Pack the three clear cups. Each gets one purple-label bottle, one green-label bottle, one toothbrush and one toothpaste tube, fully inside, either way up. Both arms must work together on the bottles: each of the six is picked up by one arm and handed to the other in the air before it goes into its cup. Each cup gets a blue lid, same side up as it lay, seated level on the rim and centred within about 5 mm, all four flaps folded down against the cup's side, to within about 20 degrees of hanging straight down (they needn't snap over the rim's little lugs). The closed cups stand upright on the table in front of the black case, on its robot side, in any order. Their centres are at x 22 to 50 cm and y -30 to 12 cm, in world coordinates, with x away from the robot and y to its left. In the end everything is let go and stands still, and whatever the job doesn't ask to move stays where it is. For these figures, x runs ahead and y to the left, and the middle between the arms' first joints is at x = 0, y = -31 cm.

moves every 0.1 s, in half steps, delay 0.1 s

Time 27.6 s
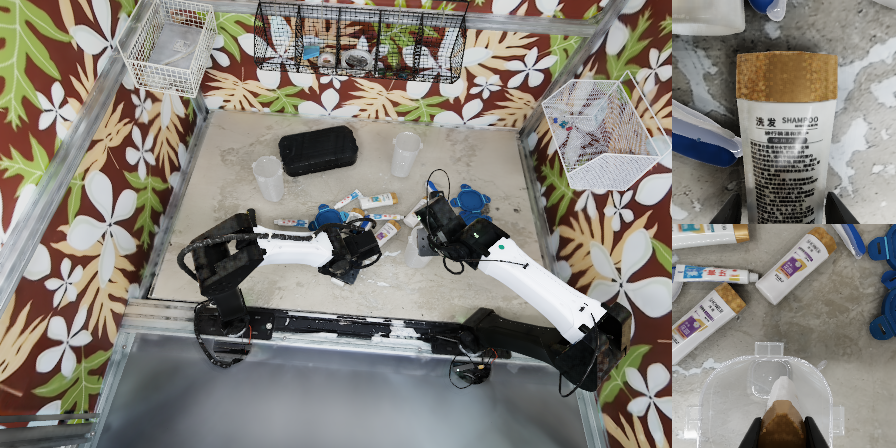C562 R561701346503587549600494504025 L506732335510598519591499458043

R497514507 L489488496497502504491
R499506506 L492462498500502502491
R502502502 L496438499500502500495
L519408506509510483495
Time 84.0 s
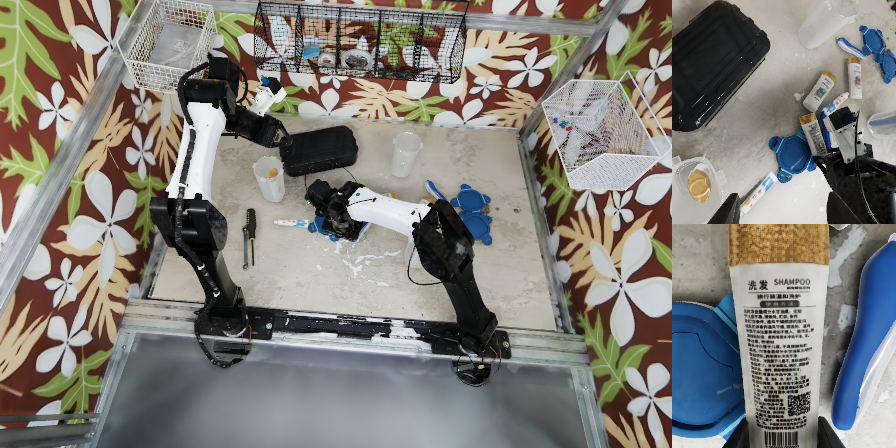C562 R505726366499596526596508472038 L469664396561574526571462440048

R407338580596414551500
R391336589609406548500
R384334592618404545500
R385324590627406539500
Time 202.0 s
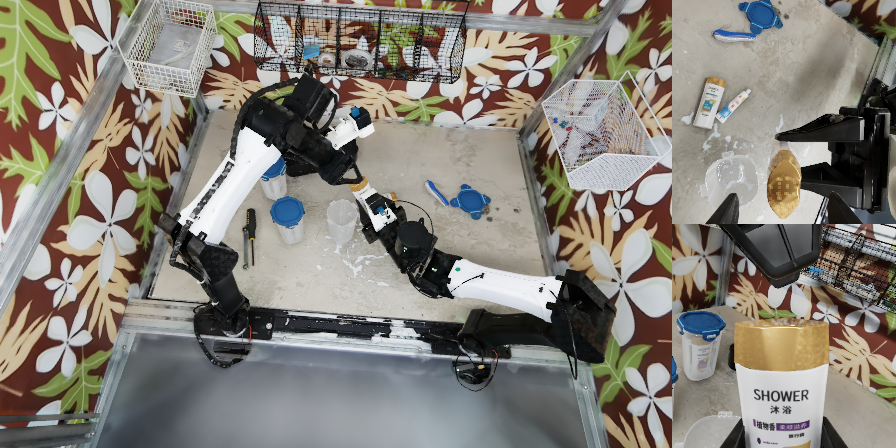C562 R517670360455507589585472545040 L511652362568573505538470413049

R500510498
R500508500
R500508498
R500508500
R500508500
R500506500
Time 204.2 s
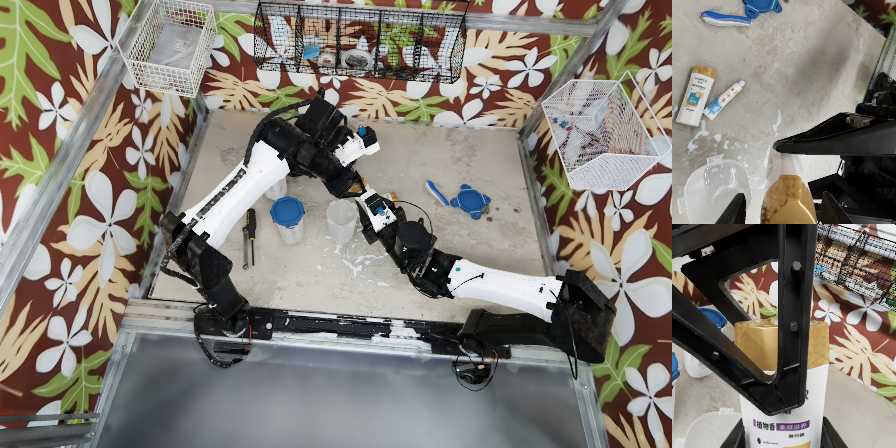C562 R516671360454509589584471546040 L514664360567575502539468414039

L500480502509498496491
L500480502509498496491
L500482502509498498491
L500490502504500499491
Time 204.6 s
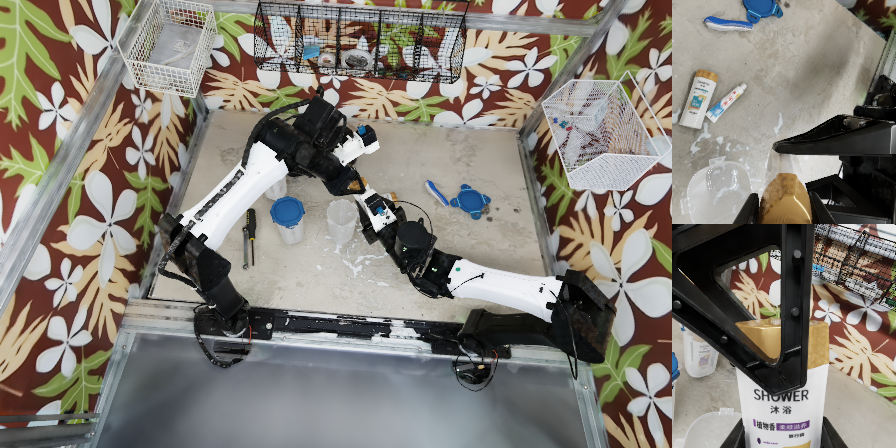C562 R516671360454508589584471546040 L514663360567574504539469413026

L502494500502500498491
L502494502502500498495
L502494502502500498495
L502496502502500498495
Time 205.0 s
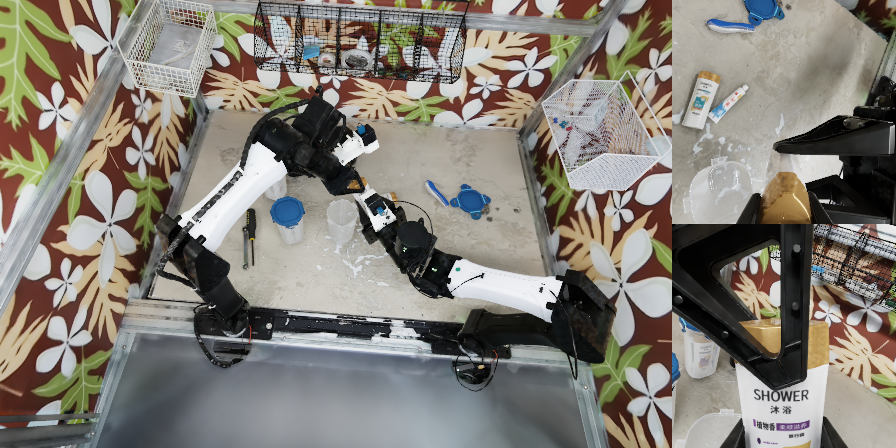C562 R516671360454508589584471546040 L514662360567574505539470413024

L502496502502500498506
L502496502
L502494502
L502496502
L502496502
L502496500
R502504500500500500522 L502496502
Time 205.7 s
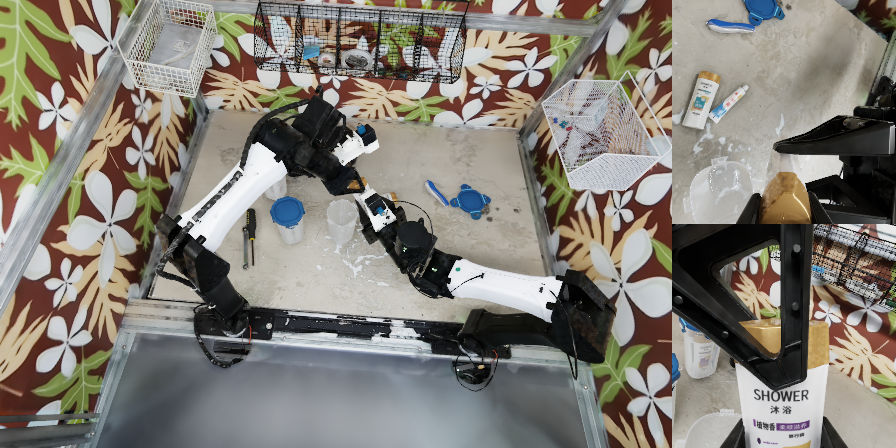C562 R516671360454508589584471546040 L514662360567574505540470413025

R502504500500500500522 L502496502
R502506500500500500513
R504506501 L498502498
R508506491498502498500 L497504495
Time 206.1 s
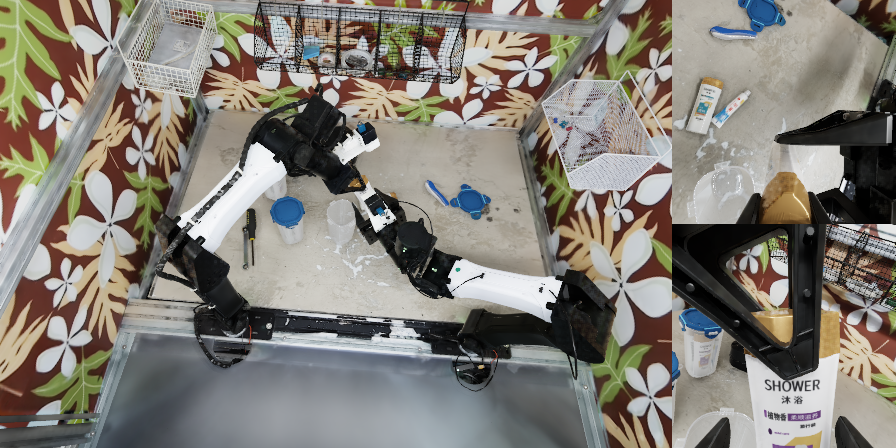C562 R517672360454509588584471546060 L515661361568573507539471413025

R514504482 L497504495
R521506463498496491500 L494506497497500504500
R530512451495492483500 L493508497497498506500
R538532475489484461500 L477518502498492520500
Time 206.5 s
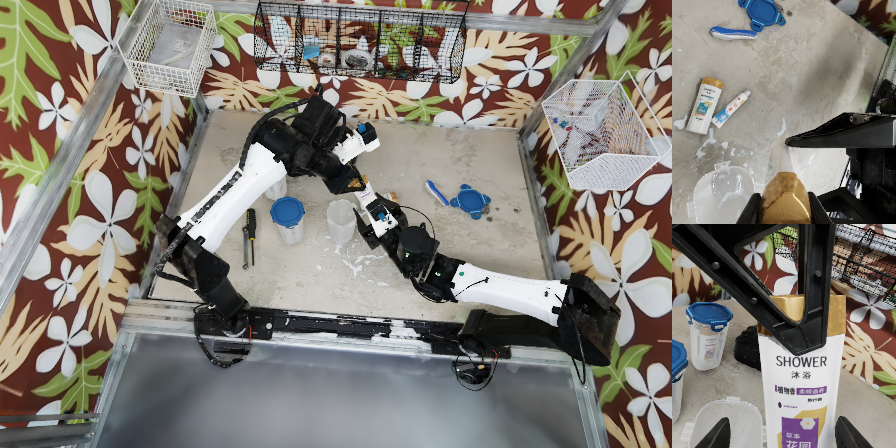C562 R518672356452510587582470548060 L514661361568573507539471413025

R540558502483476442500 L464526509500484533500
R538594544469460419500 L447534520506476554500
R535610570457448406500 L435544532511468569500
R528614579445430408500 L442552536509470569500
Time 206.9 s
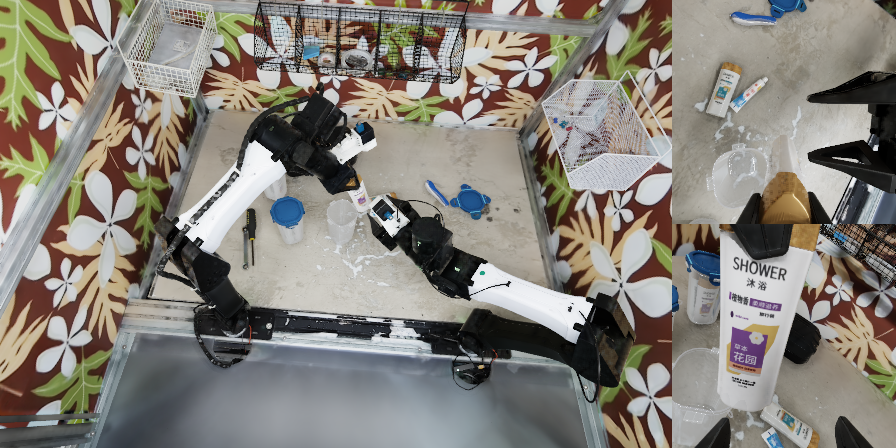C562 R527679360452530582569455557060 L510661362558580515548481414025

R520626567434418412500 L445554532506472562500
R526632554426414418500 L461542521502482541500
R532628545423416424500 L475530512499490524500
R539616532425422435500 L485522505497494516500
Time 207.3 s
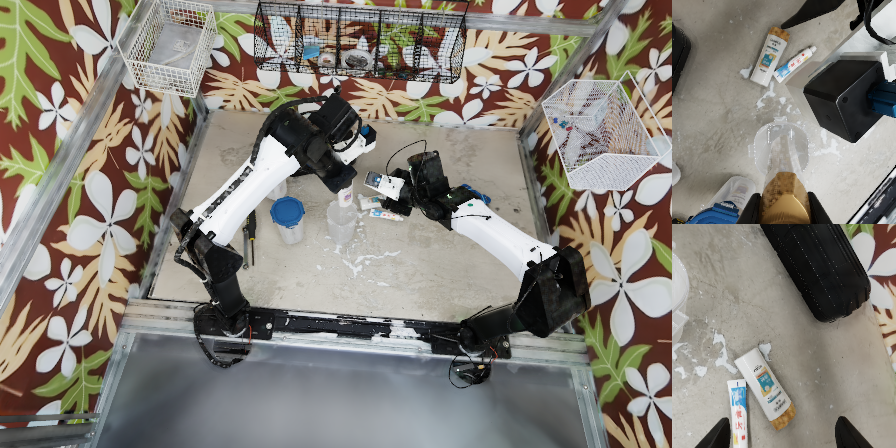C562 R532695382456572553528454585060 L505665366536590524559498419025

R544606523426430439500 L491520504496496511500
R546592503430442450500 L493518503496496509500
R544578492435452457500 L495518503495496507500
R538558481449468470500 L497518504495498507500
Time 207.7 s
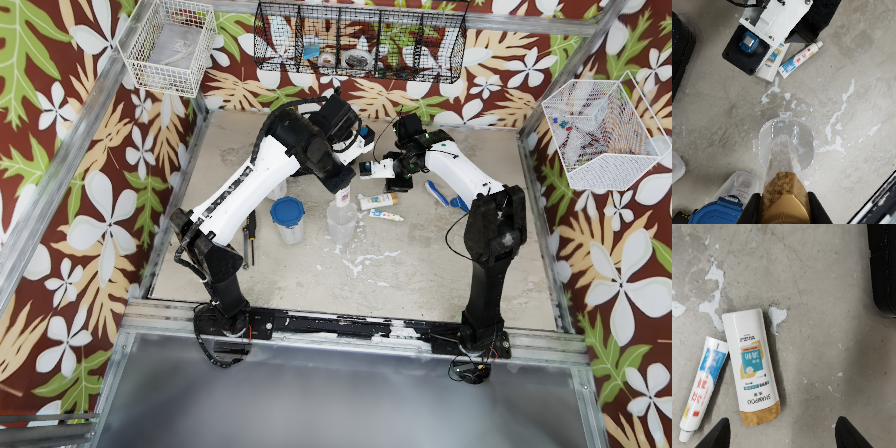C562 R536711397471594515487480597060 L504665366533591525560500420025

R534542480459478478500 L498516502495498507500
R531526467470488484500 L500514502497498506500
R525514468478494490500 L498506502
R521512465481496492500
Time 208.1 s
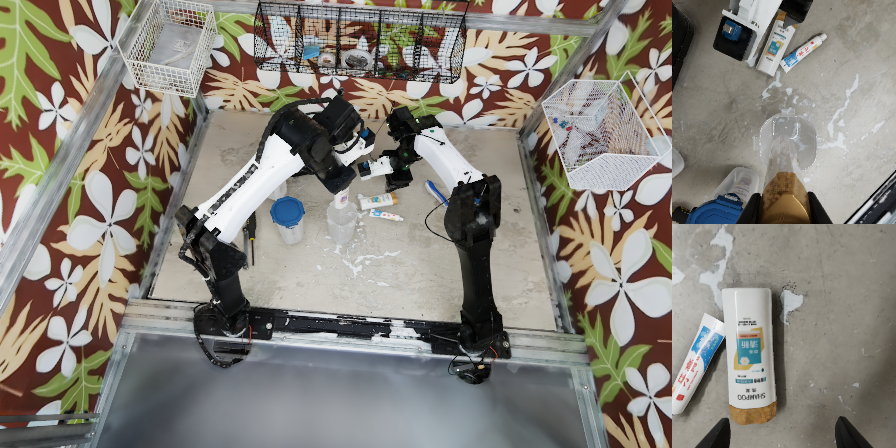C562 R538715398477597504478491597060 L504668366530592523561500421025

R518510471483498493500
R517510477485498495500
R516510479487500495500
R514510482489500496500
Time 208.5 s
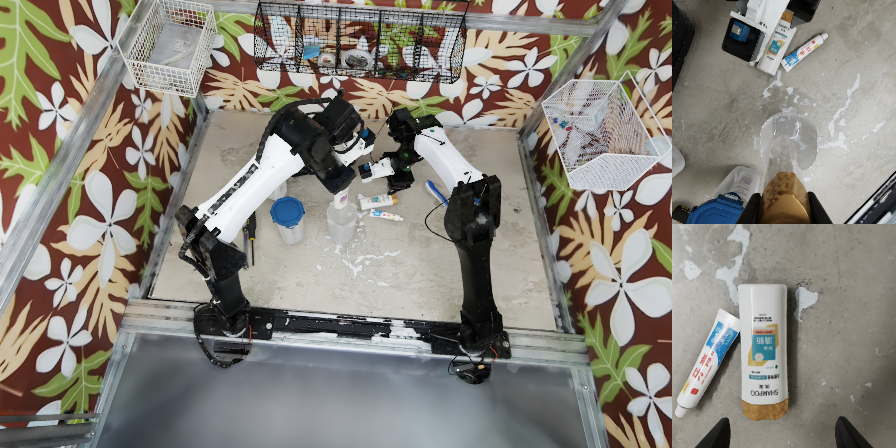C562 R539715397478598501477494597061 L504668366530592523561500421025

R511510486491500496500
R506510489492500498500
R501504494
hold
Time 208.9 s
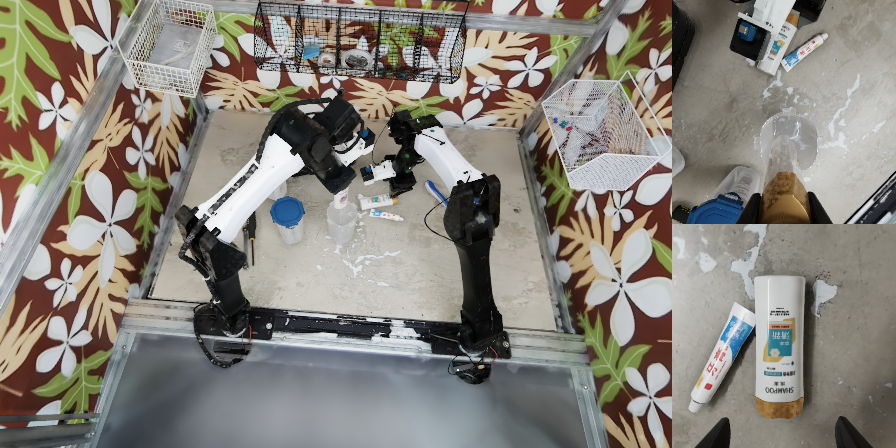C562 R540717395480598496477499597061 L504668366530592523561500421025

R498496502
R497496504
R497498504
hold
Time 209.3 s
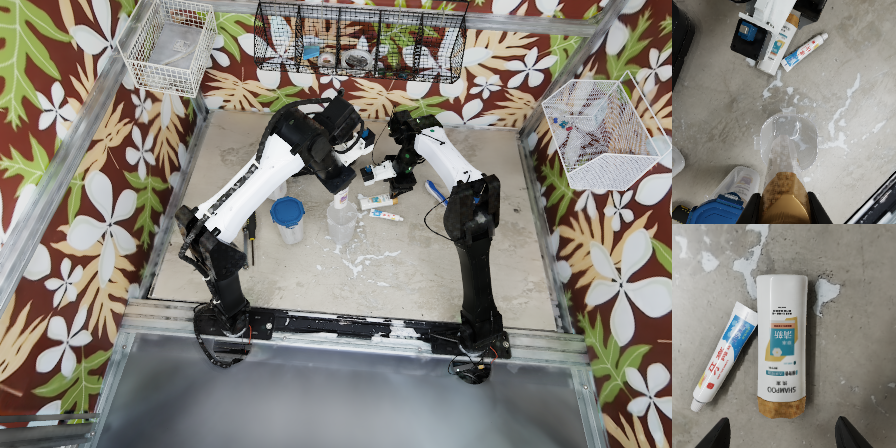C562 R540716395480598496477499597061 L504668366530592523561500421025

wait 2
R498500500 L502504502
L503508507502500498500
L502526511
L501540515505500497500
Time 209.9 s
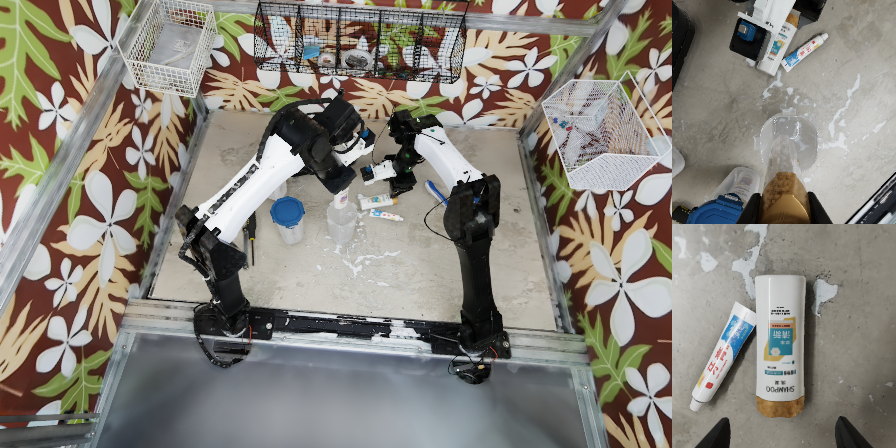C562 R540716395480598496477499597061 L504670367530593523561500421025

L499552514507500495500
L503550515509500494500
L505550515514500492500
L508552520515500495500
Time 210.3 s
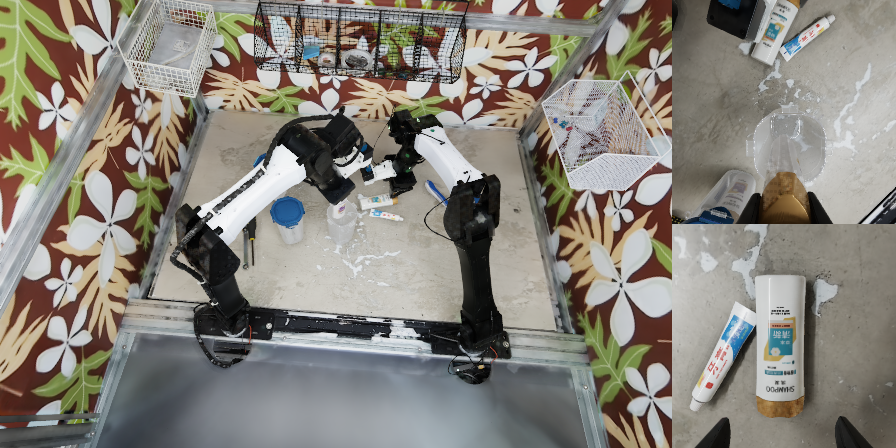C562 R540716395480598496477499597061 L504680366528594521561499421025

L509556518515500495500
L509556518515500495500
R500500502 L509556516515500495500
R499500504502500500500 L510552512515500497500
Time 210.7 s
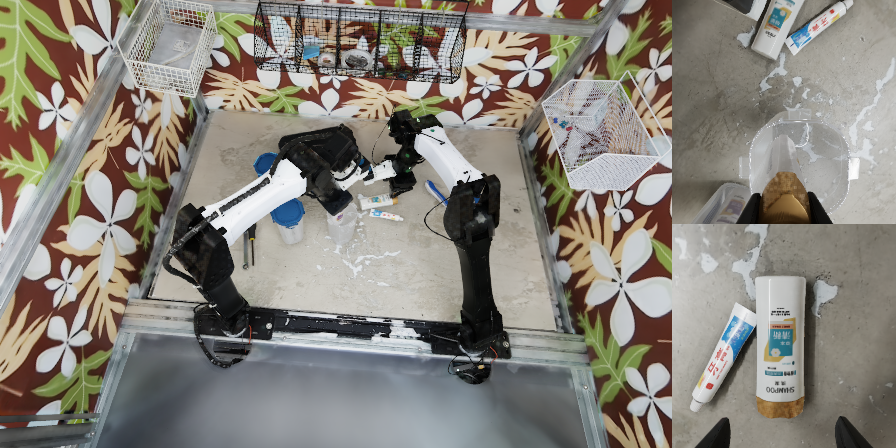C562 R540716395479598496477499597061 L503694366526594523562502421025

R499512506 L512544512513500496500
R498522510506500501500 L510536510511500496500
R501550506 L506522509509500496500
R503568505 L503514507507500495500
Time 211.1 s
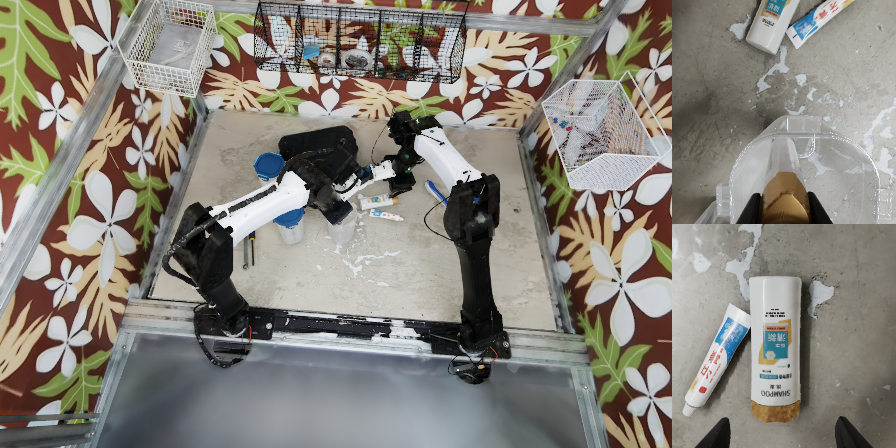C562 R540720395479598496477499597061 L503702366526593525561505421025

R503566507 L503504507505500495500
R502556511506500501500 L501498504
R500540510506500501500 L500496502
R500526508 L498496502
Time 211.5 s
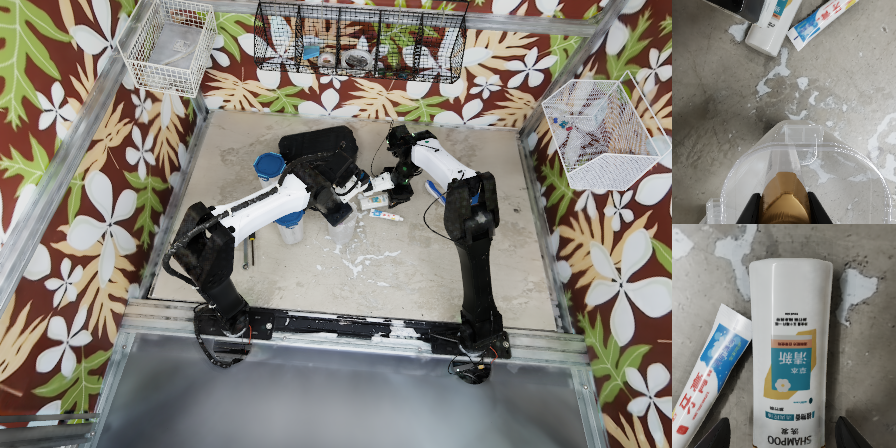C562 R541730394479598496478499597061 L504703367527593526561505421025

R501518504502500500495 L498496500
R502514500500500500495 L498494502
R502508500498500500491 L498494502502500498514
R503508496498500498491 L498496502502500498506
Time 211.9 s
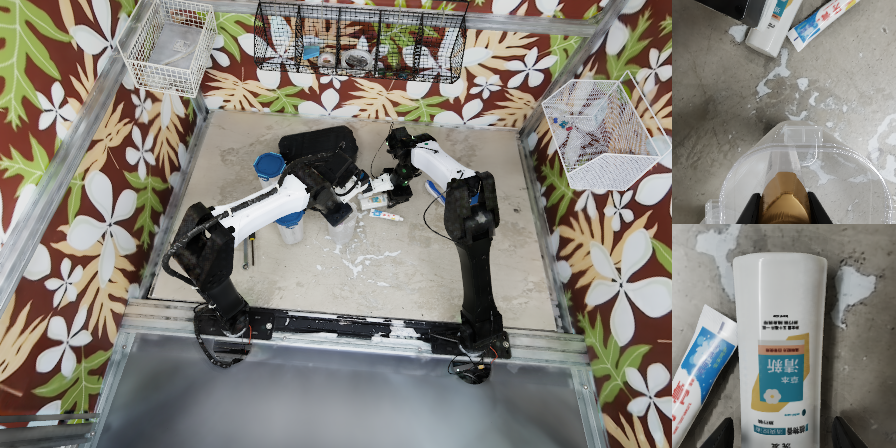C562 R541731395479598498478498597055 L504703367527592527561505421027

R503508494498500498491 L498498500
R503506494496500497491 L496504497500500502500
R503498493496500497491 L495500495497500506500
R504488491496500497491 L493492493495500505500
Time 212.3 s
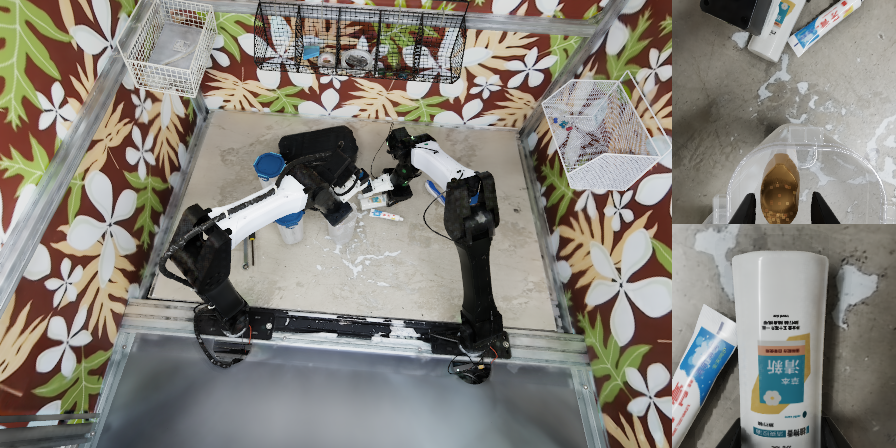C562 R541732395479598497478498598042 L504702367529592528561505421031

R502464490496500499491 L491472492495500505500
R502442492496502499495 L493452493495500503500
R488410500506508513495 L502428492491500496500
R475390503515514525495 L504418489485500491500
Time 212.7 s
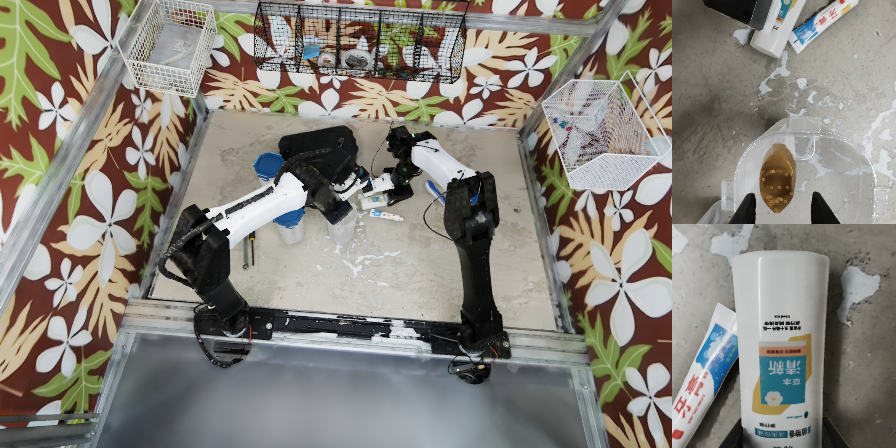C562 R541728394479598496478499598041 L503697367528592527561505421031

R461366480521528549506 L516402489470496478507
R450334464531540569500 L522394494456492465507
R436310453539552591500 L528384512444480444512
R424296459545562606500 L531386518434472432508
